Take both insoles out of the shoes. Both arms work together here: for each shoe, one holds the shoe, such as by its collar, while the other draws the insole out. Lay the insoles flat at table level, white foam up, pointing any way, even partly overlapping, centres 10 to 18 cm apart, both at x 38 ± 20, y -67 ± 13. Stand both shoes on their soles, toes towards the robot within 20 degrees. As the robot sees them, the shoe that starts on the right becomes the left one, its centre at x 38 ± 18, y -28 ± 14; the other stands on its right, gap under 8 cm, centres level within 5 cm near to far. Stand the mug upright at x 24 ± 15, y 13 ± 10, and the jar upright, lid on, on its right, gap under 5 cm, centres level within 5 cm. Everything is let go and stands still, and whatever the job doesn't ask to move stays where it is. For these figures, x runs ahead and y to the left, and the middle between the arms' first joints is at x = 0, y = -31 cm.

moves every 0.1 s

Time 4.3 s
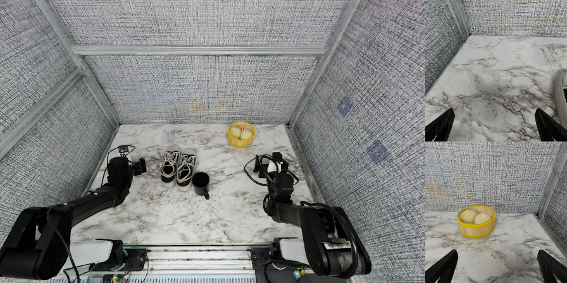C550 R564659361502506600600497498091 L404671364474543586597512523091

L493500487498498498500
L485499474497497496500
L485498472497497496500
L482497468496496495500
L482502466494496494500
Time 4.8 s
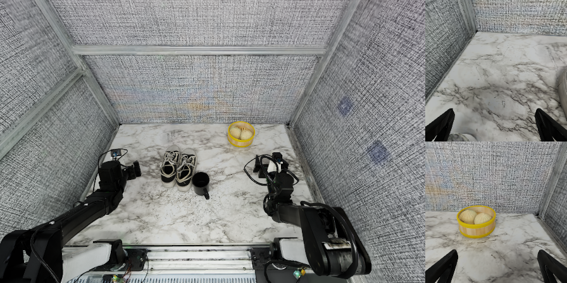C550 R564659361502506600600497498091 L399669356472545585596509526091

L485506468493497494500
L485507467493497493500
L488508468493498493500
L488509467493497493500
L494508477494499495500
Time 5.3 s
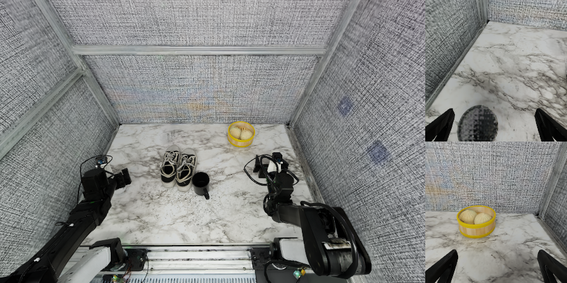C550 R564659361502506600600497498091 L391668344471551581595505531091

L496508481494500496500
L495509482494500496500
L494505482496499496500
L495503485497499497500
L497504487496500498500
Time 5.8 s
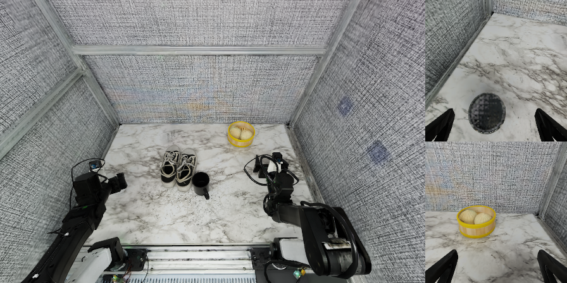C550 R564659361502506600600497498091 L389669339471555578594501534091

L497505488496500498500
L497503488497500499500
L497501489
L497500491498501499500
L498501493
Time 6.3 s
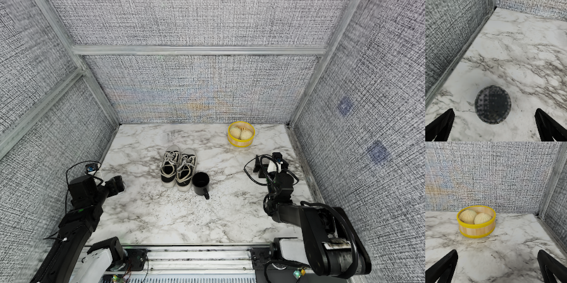C550 R564659361502506600600497498091 L387670335471558576594500535091

L500502496
L501499498
L500498499
L500497500
L499496500
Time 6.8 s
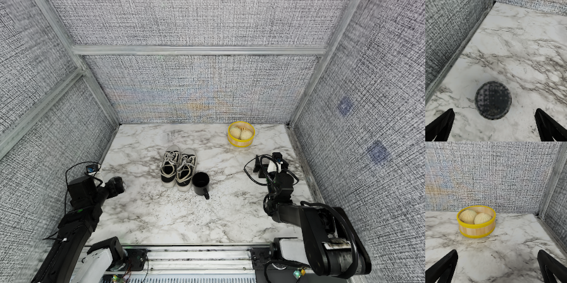C550 R564659361502506600600497498091 L388671334473560575594500534091

L499496500
L499496501
L499497501
L500497501
L500497501
L500497501
L500497501
L501511495501499501500
L503524489
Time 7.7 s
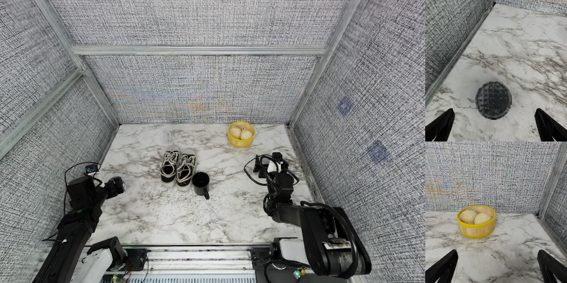C550 R564659361502506600600497498091 L388671334473559576594500533091

L504538485501499501500
L504546484501498500500
L500539497
L496530508503499501500
L491520521505499502500
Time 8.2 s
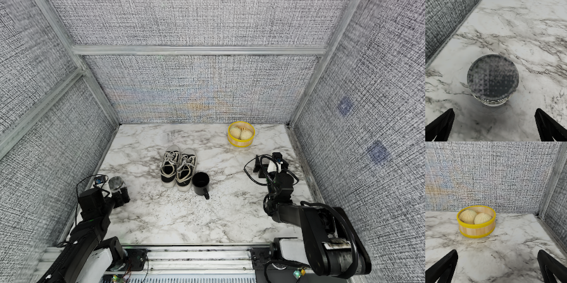C550 R564659361502506600600497498091 L389687330473562574594500533091

L490516524505499502500
L490506523508499503500
L491498521509499503500
L491494520509499503500
L492498516507498502500
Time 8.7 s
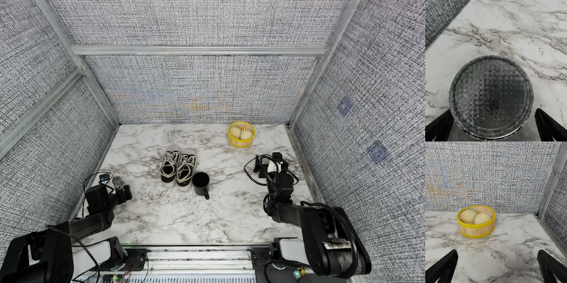C550 R564659361502506600600497498091 L387694337473562574594501533091

L492498515506498502500
L493496512506498502500
L494495511505499502500
L494497510504499501500
L494500510503499501500
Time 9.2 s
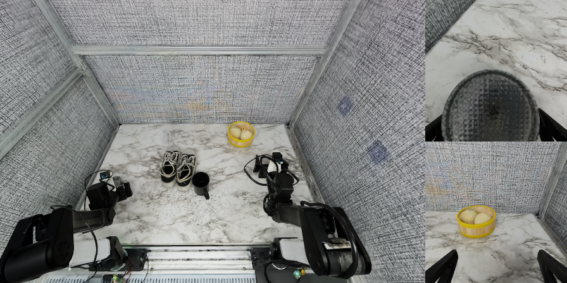C550 R564659361502506600600497498091 L385694340473559576594501533091

L495503508
L496501505
L497499503
L497497502502498501500
L497498501
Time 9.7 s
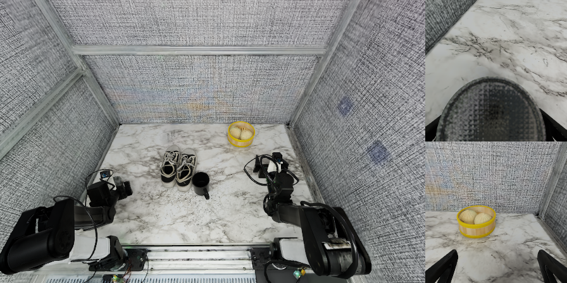C550 R564659361502506600600497498091 L385695342472559576594501534091

L498500500501499500495
L499500500501499500495
L499501499501499500490
L499502499500499500490
L499502498500499500490
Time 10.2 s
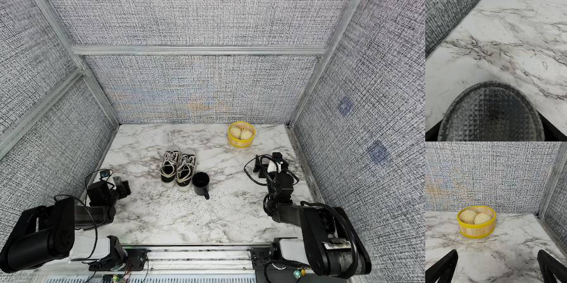C550 R564659361502506600600497498091 L384694343472557577594501534077

L500502497499499500490
L500502497499499500490
L500503497499499500490
L501503497499500499490
L501503497499500499490
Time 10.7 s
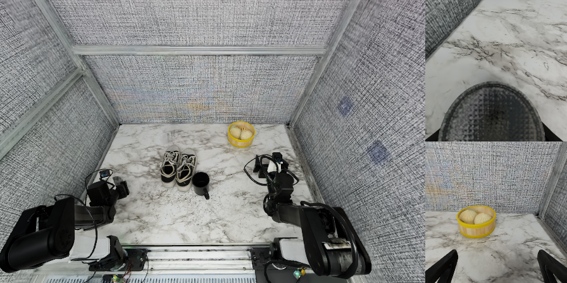C550 R564659361502506600600497498091 L384694343471557577594501534066

L501503498499500499495
L501503498499500499495
L501503498499500499495
L501503498499500499505
L501503498
L501503498
L501503498
L501502498
L501502498
L501502498
L500502498
L500502498
L500502498
L500502498
L501502498
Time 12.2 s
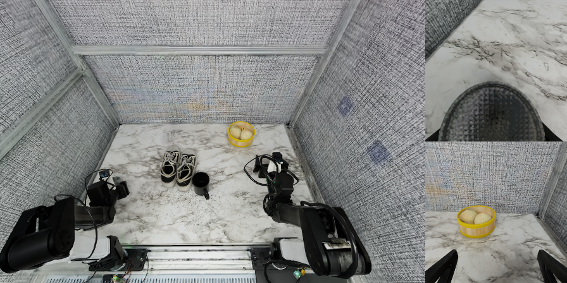C550 R564659361502506600600497498091 L384694343471557577594500535066

L502492498
L503481498
L514479500500505500500
L523478506502509502500
L533484511503514502500
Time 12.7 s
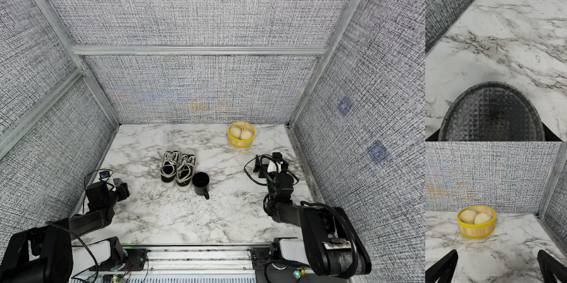C550 R564659361502506600600497498091 L389692339475561575595500531066

L536487512504515502500
L529487512505512502500
L524488511507510503500
L520488513508509503500
L517487514509508503500
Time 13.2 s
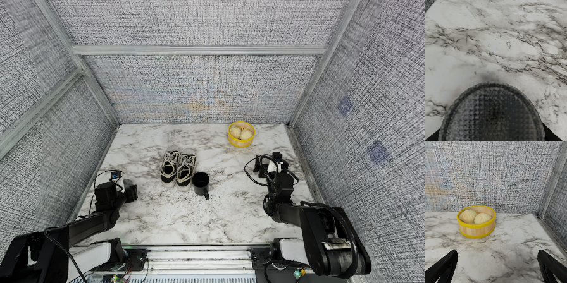C550 R564659361502506600600497498091 L399694339485563576598500519066

L512489514508506502500
L509492514508505502500
L507495513507504502500
L506497511506504502500
L505500509505503501500
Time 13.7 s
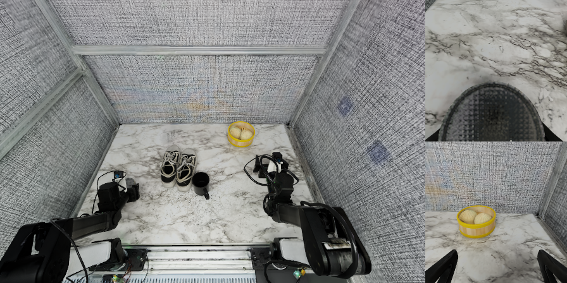C550 R564659361502506600600497498091 L401694341487560579599501516066

L505503507504503501500
L505504505503503501500
L505503503501503501500
L506503501500503501500
L506503500499503501525
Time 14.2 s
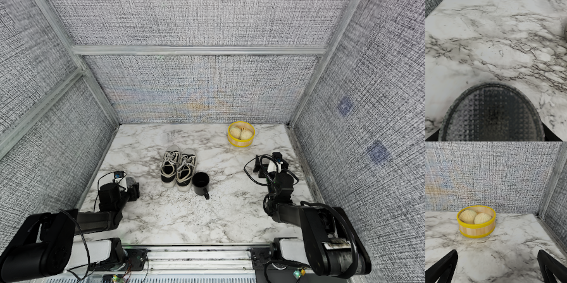C550 R564659361502506600600497498091 L400694342487558581599501516070

L506503500499503501525
L505501502500503501517
L503494507503502501500
L501491508505502501500
L501490509505501501500
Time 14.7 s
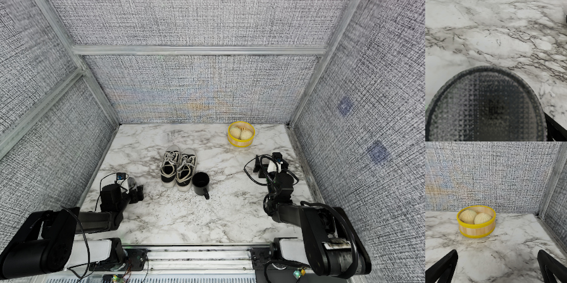C550 R564659361502506600600497498091 L402697340488561579599501514090

L500491508505501501500
L500493506503501501500
L499494505
L499496503
L499496503
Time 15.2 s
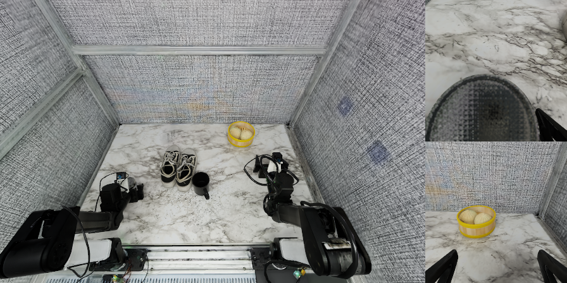C550 R564659361502506600600497498091 L402696341489559580599501513090

L500497503
L500497502
L500498501
hold
hold
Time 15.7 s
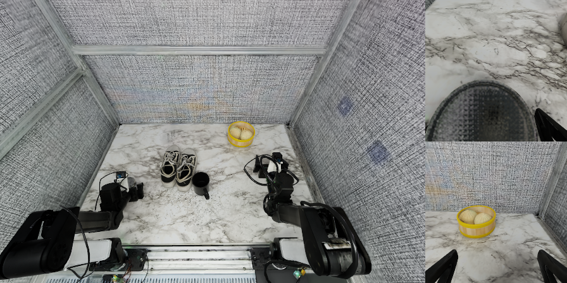C550 R564659361502506600600497498091 L402695342489558581599501513090

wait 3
L499502499
L499502499
L502491486
L504481473
L505466466496498499500
L505471459487497498500
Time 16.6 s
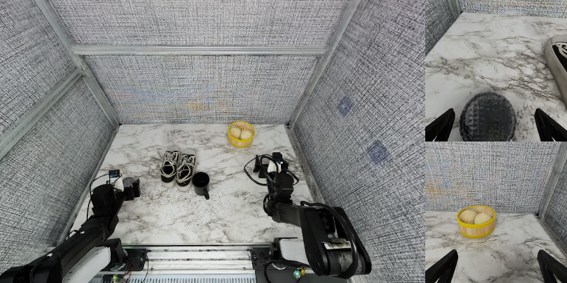C550 R564659361502506600600497498091 L403679339488547588599501513090

L512484461474494495500
L517488466468491494500
L527505471466488494500
L528514474469484495500
L526520477472481497500
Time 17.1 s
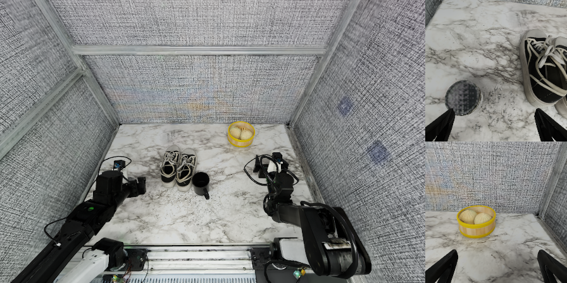C550 R564659361502506600600497498091 L418668334493568573599497513090

L522514482477478498500
L522504488483477499500
L525499492486478499500
L512500493490481500500
L512502493490482500500
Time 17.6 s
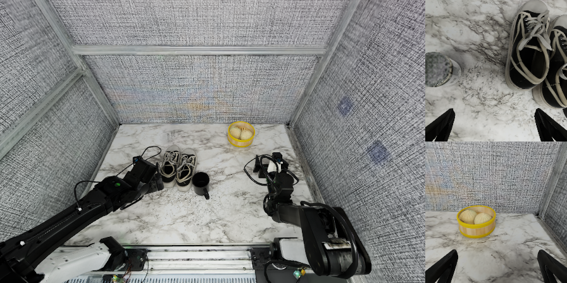C550 R564659361502506600600497498091 L433668332487583554596497528090

L516503493489483500500
L528501496488484500500
L520502496491487501500
L518504494491486500500
L521505493490486500500
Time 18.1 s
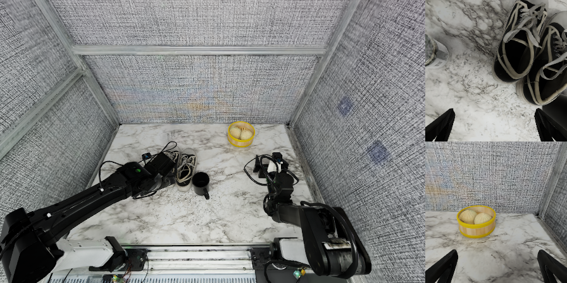C550 R564659361502506600600497498091 L445667333484588544591496541090

L531504496488486499500
L524506495490489499500
L522507494489488499500
L522508493488488500500
L533507496487487499500
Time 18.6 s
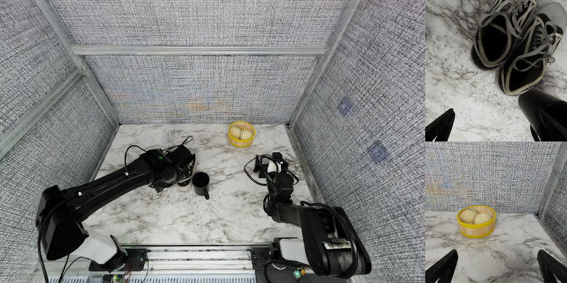C550 R564659361502506600600497498091 L460665336486593534586494551090

L524509494489490500500
L521510492489489501500
L522509492488488501500
L530508495487488500500
L523510493488490501500
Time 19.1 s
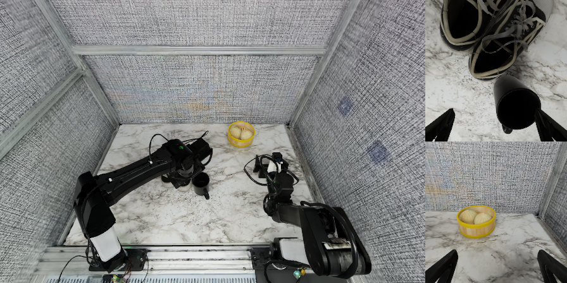C550 R564659361502506600600497498091 L476665339491596525579492560090

L515511490488491503500
L510511489489492504500
L511510491490492504500
L508512491490493504500
L504512491491494505500
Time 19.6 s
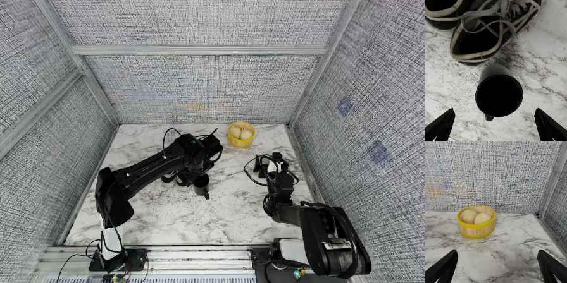C550 R564659361502506600600497498091 L484665339493598518575493566090

L501512491492495505500
L500511491492496506500
L500512491492496506500
L500512492493496506500
L499513491493496506500
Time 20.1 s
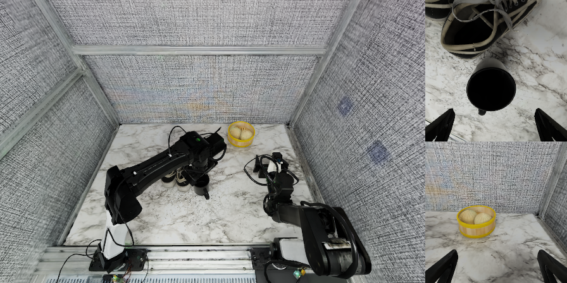C550 R564659361502506600600497498091 L488665339495599515572493569090

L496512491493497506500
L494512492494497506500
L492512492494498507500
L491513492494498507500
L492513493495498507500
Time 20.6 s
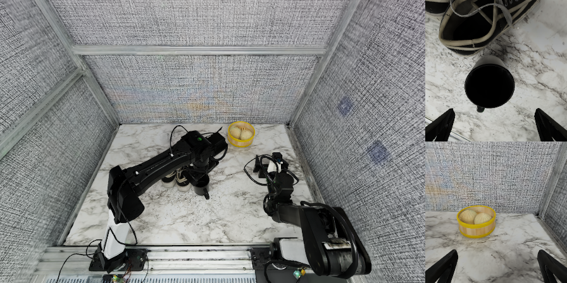C550 R564659361502506600600497498091 L489665339495599514571494570090

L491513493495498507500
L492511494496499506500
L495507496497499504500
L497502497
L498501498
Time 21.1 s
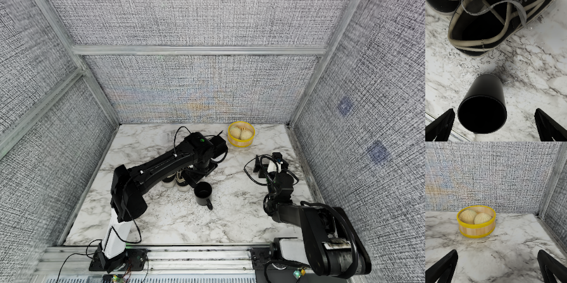C550 R564659361502506600600497498091 L487668337489599509570501571090

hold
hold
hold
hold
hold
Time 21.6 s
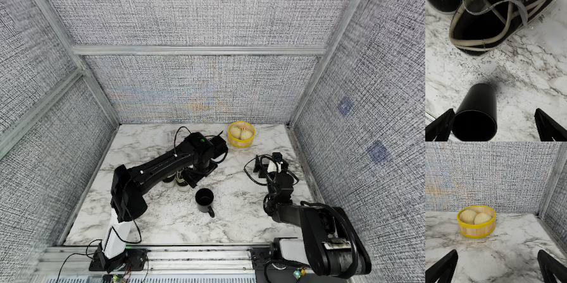C550 R564659361502506600600497498091 L487668337489599509570501571090

L505501487501503500500
L510503473500506500500
L514503464501508500500
L515496467502508498500
L512488476504506495500
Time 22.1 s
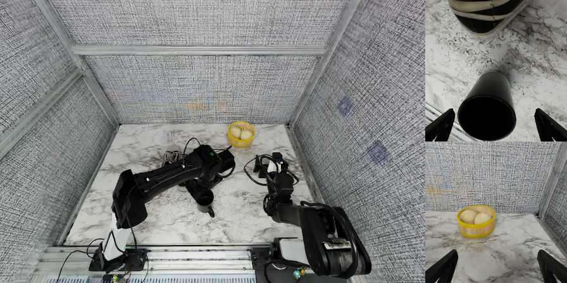C550 R564659361502506600600497498091 L492673325485599507577507564090

L507486488504503494500
L504489491504501495500
L505491492503501496500
L505492491503502496500
L505491490503502496500
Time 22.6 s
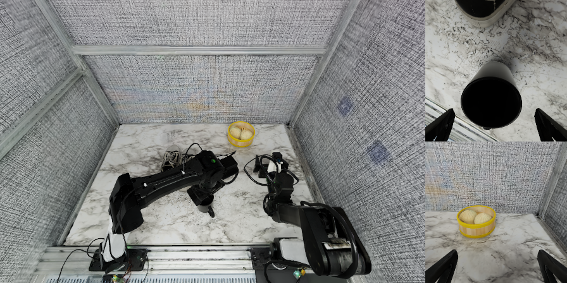C550 R564659361502506600600497498091 L493672320487599508579506561090

L504491492503502496500
L504490493503501496500
L504490493502501496500
L503491493502501497500
L502491495502501497500
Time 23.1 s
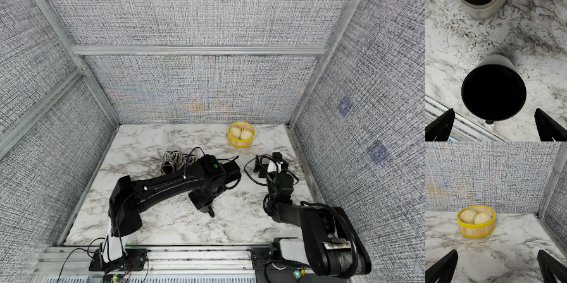C550 R564659361502506600600497498091 L495673317487599509581505559090

L500490497502500497500
L499490499502500497500
L499490500502500497500
L499491500502500497500
L499490500502500497500
L499491501502500497500
